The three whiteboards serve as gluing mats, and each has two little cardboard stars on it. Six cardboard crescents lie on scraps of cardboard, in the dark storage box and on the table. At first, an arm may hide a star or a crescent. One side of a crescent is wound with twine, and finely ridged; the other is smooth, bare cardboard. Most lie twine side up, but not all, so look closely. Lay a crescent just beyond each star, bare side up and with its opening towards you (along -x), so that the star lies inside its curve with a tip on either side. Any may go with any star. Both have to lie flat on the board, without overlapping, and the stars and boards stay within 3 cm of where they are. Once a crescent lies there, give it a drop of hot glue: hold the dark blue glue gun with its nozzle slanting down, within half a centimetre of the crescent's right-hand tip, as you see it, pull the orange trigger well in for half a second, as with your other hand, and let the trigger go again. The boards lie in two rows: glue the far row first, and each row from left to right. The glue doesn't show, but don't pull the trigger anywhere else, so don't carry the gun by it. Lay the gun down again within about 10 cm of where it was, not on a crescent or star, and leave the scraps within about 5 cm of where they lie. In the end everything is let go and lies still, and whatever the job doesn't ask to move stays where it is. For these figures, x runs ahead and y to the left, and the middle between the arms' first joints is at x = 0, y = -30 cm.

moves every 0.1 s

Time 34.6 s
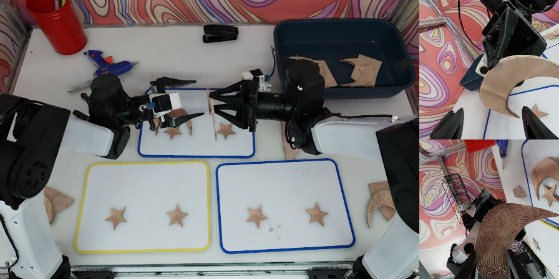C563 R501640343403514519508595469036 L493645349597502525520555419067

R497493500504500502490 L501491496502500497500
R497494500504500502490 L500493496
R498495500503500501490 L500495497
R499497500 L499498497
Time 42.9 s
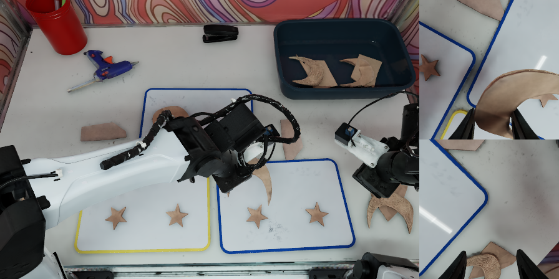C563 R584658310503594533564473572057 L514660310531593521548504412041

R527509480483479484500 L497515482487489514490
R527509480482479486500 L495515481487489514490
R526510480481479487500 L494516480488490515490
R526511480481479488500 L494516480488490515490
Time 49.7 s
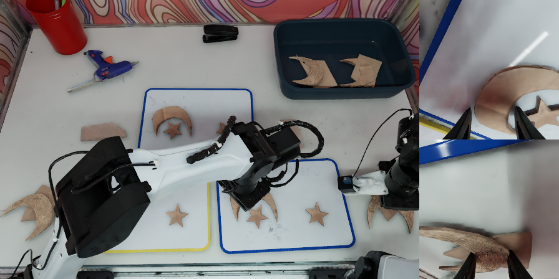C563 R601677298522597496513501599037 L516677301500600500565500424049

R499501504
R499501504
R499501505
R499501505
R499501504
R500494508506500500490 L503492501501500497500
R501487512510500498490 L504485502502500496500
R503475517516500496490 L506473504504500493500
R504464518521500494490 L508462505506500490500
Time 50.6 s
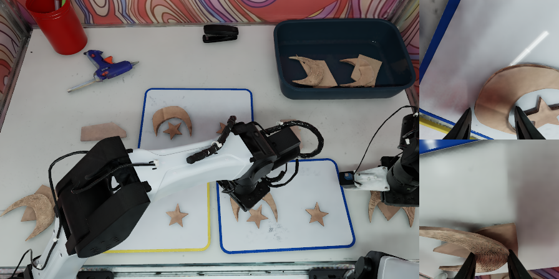C563 R602673302525597506513491599036 L516676301500600500565500424049

R492460513516499500490 L508455506506500485500
R479463508509498507490 L506453507506501481500
R465471507503496516490 L499461509505502480500
R456476507502495521490 L495472512504503479500
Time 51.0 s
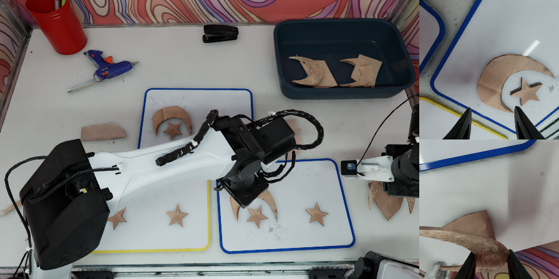C563 R597664307519596518510479597036 L515666301512599504563495423049

R462483503501497518490 L497481513503502482500
R459487502500496520490 L499482515504503481500
R456486503501496522490 L502480514505504479500
R462487504501497519490 L503479512505504480500
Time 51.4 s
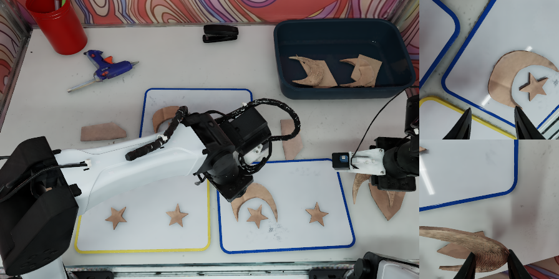C563 R587661309503598520508480598036 L511666303521598503562489422049

R459486505501497521490 L502477515505504479506
R456485506501496523490 L502476516506505477506
R461486505501497520490 L502479513505504480500
R458484506502496521490 L501478513506505479500
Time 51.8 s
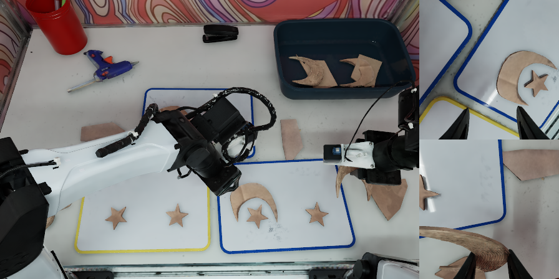C563 R577659312485596522507479597036 L507664307534594503559482422054

R455483507502496523490 L502476514507505477500
R461483507502497520490 L502478512506505479500
R459482508502497522490 L501476514507505478507
R455481510503496523490 L502475515507506477507
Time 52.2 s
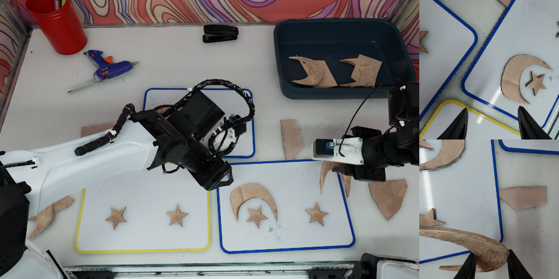C563 R565657314465591522507479598036 L505663310548588504554474420058

R461482510503497520490 L501477512507505479500
R459480512504496522490 L500475513507505479500
R456478513504496524490 L501474513508506477500
R461479512504496521490 L501475511507505479500
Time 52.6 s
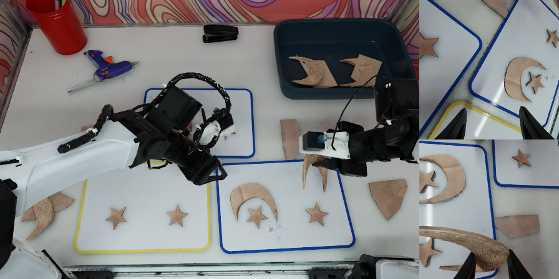C563 R554654317448583521506479597036 L501661313559581503549467419060

R459478512504496522490 L499475513508505478507
R456477513504496524490 L499473513509506477507
R462479511503496521490 L499474511509506479500
R459479510503496523490 L498473511509506479500
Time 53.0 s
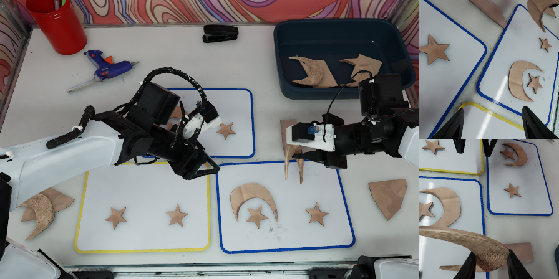C563 R543651321433571522506476597036 L498661317569572503544462419067

R457479510503496524490 L498472511509507477500
R462481507502496521490 L499473509509506480500
R461482507501495523490 L497473510509506479500
R458480509502495525490 L497473510510507478500
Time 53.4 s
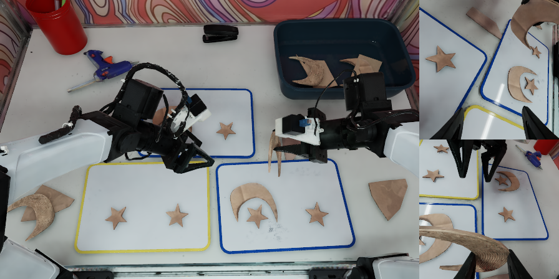C563 R532648324421557520507475597036 L496658320579561503536457417067

R463482507502495522490 L497476508509507480500
R461479508503494523490 L495478510509506480500
R459475510504494524490 L495480509508507479500
R465478508504495521490 L496484507507507482500
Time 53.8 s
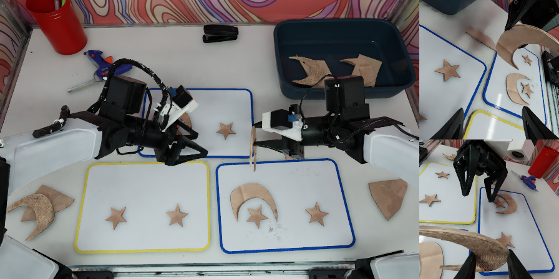C563 R521647326410541517507475596036 L493655324587549503528455415067

R464478507503495522490 L495484508507506482500
R466476508504495522490 L497482507508507482500
R466477508505494521490 L496482507508506482500
R476478505505495516490 L497485504507505486500
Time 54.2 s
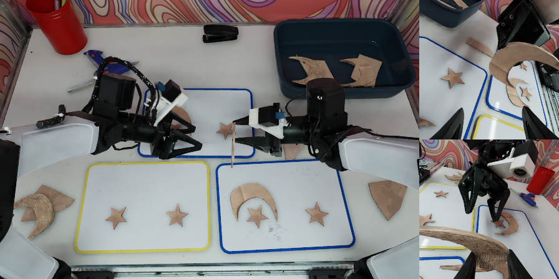C563 R511647329404525514508476597036 L491654328593538502521453414067

R480477504506496514490 L502486501507505487500
R482479502505497513490 L505487499506505488500
R482485500504496512490 L506489499505504489500
R485488498503497511490 L505490498505504490500
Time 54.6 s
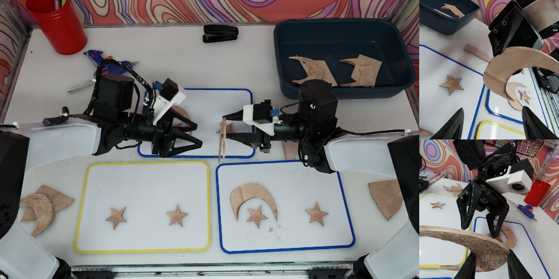C563 R506645330402515512508474596036 L492653329595531501516453413067

R488487499503497510490 L505489498505504490500
R489486499504498509490 L504488498505503491500
R489487499504498508490 L504489498505503491500
R488488499503498507490 L503489498505503492500
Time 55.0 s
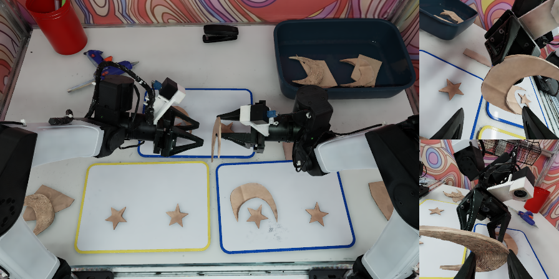C563 R503644330401508511508473596036 L493653330596526501513453413067

R490488499503498506490 L503490498505503492500
R493488500503499505490 L502490496505503494500
R496488502503500504490 L501490495504503495500
R497488502503500503490 L501490495504503495500
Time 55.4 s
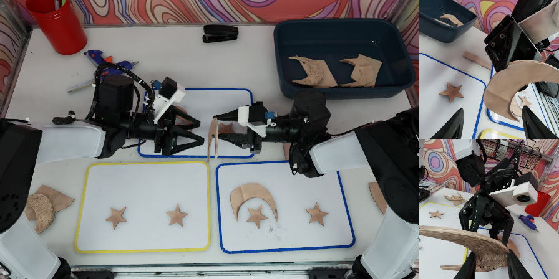C563 R502644330401505510508473596036 L494653330597524501512453412067

R497490502502500502490 L501491495504503495500
R497491502 L501492496504503496500
R498492502 L500493497504502498500
R498493502 L500495499503501499500
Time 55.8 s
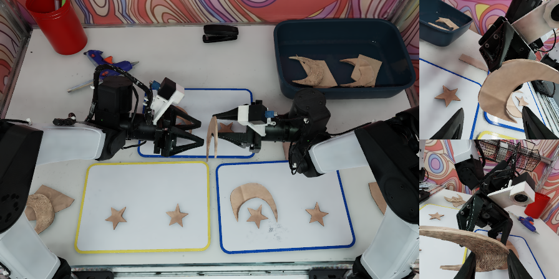C563 R501642330401504509508472596036 L494651329598521499508455411067

R499495501 L500496500
R500497501 L500497500
R500497500 L500497500
R500498500 L500498500
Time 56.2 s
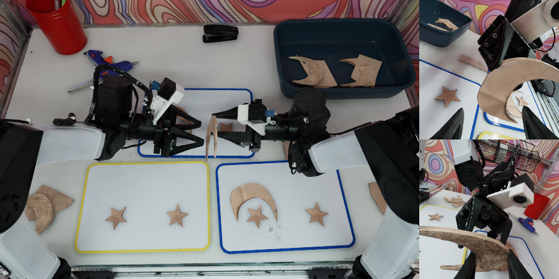C563 R501642330400503509508472596036 L494651329598520498508455411067

R500498500 L500497500
R500498500 L500498500
hold
hold
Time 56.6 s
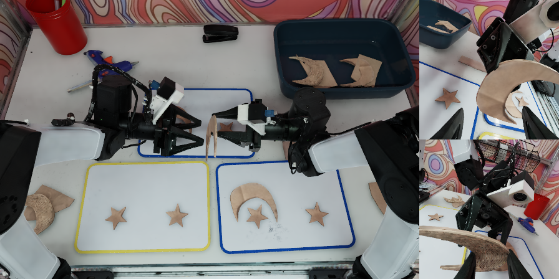C563 R501642330400503509508472596036 L494650329598520499508457410067

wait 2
L504502501501500500500
L507502502502501500500
L508502503503501500500
L508504505
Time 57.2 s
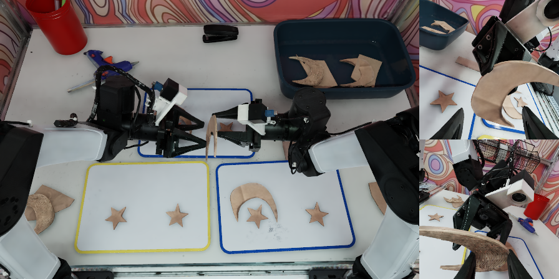C563 R501642330400503509508472596036 L496650328598520497506458410067

L508505507
L510506508
L511507509
L509507509
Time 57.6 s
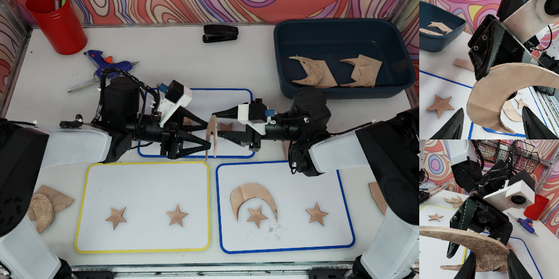C563 R501641330400503509508472596036 L498650327598520496504460409067

L505505510
L503504511
L502504511
L502504510
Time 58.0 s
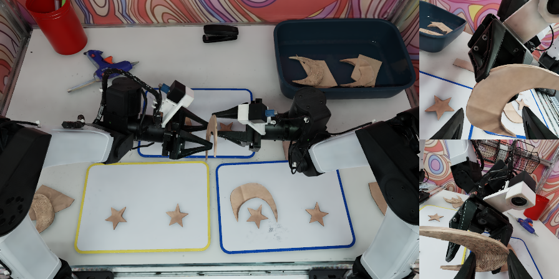C563 R501641330400503509508472596036 L499651327598520496505460409067

L502504510
L502504508
L501503505
L500501503
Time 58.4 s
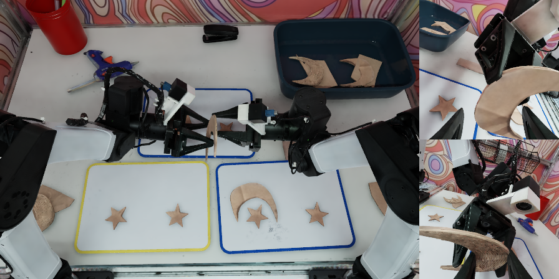C563 R501641330400503509508472596036 L499652329598520498506459409067

hold
hold
hold
hold
hold
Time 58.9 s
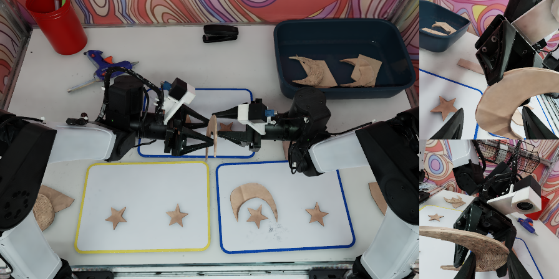C563 R501641330400503509508472596036 L500651329598520498507459409067

L500501499500500500464
L500501499500500500464
L500501499500500500480
L500501500500500500491
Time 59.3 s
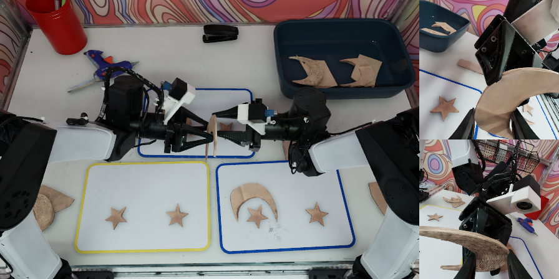C563 R501642331401503510508472596036 L500651329598520498506459409041

L500501500500500500491
L500501500500500500491
L500501500
L500500500
R501500500500500501522 L500500499
R502500501500500500522
R507498501500500500515 L494499500
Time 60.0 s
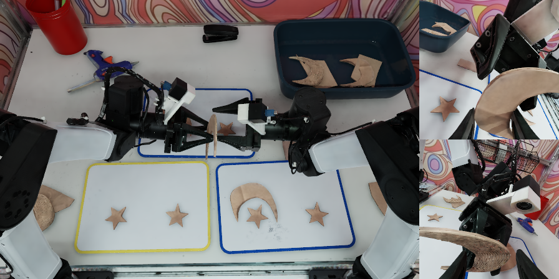C563 R501641331401503510508472596057 L500651330598520498506460409041

R512496501 L488499500
R520492500 L485497499
R528491501 L482496497
R533496504496503498500 L482494493498501504490
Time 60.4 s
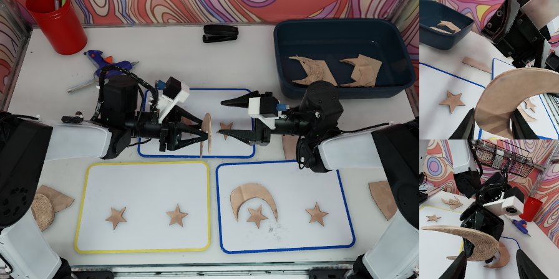C563 R507636332401502511510469595057 L496653331598522500509459409041

R534502506491506497500 L482492490498501508490
R532509510486511496500 L483490488499500511490
R531513513482515495500 L483491489499499513490
R530517517480517494500 L483497487498498515490
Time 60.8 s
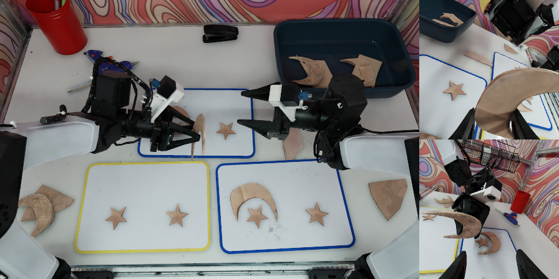C563 R516633336402505521520476595057 L491651330595531501514459410041

R531519521479520494500 L483501485496498516490
R531522524478522494500 L484503483496497517490
R531522526478522494500 L485502483497497517490
R531520527479523494500 L485501482497497517490
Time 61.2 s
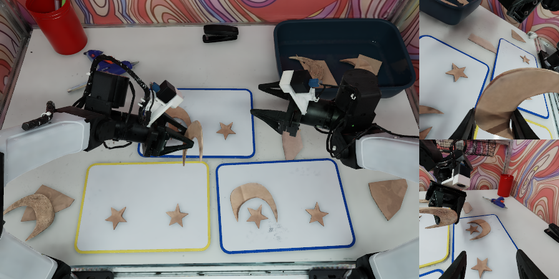C563 R525636343409514539538490592057 L487653326589546503524459412041

R531518528479523494500 L486501482498498516490
R531515529480523494500 L487501482497498516490
R532515529480523494500 L488501481497498516490
R532516529480524494500 L489501481498498517490
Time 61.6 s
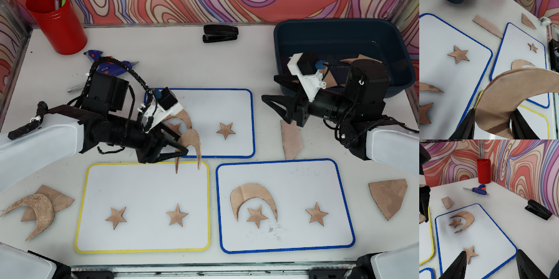C563 R532638351419525552554500584057 L484655323582558504532461414041

R533517528479524495500 L489500481498498517490
R533518527480524495500 L489500481498498516490
R534517527480524495500 L488500482498497516490
R534518527480524495500 L487501482497497516490
